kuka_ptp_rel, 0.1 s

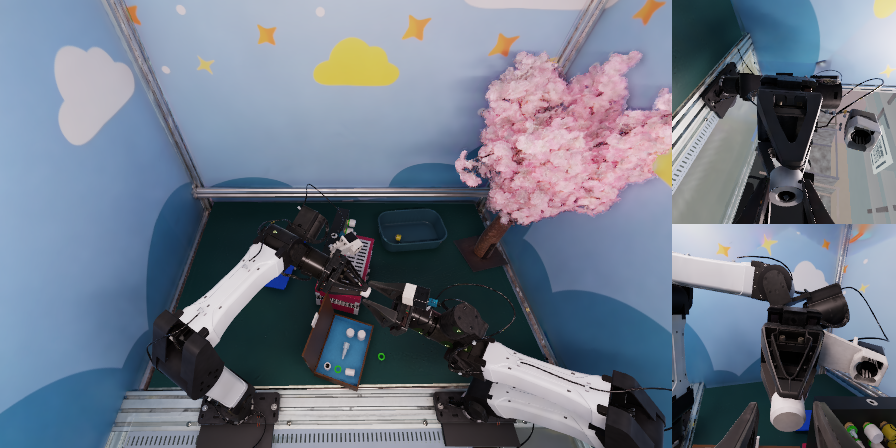R joints 52 52 22 46 -15 -3, 166 -18 320, 37 89 25, 91 -41 10, 40. L joints -32 88 84 -61 75 -26, 176 2 324, -41 -88 -24, -10 -22 97, 23. Camera -131 65 903, 65 -1 -76, -1 -100 1

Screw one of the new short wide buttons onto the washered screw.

R: PTP_REL {A1 0.25, A2 -0.02, A3 -0.05, A4 0.09, A5 0.49, A6 -0.18}
R: GRIP(40.5)
L: GRIP(0.0)
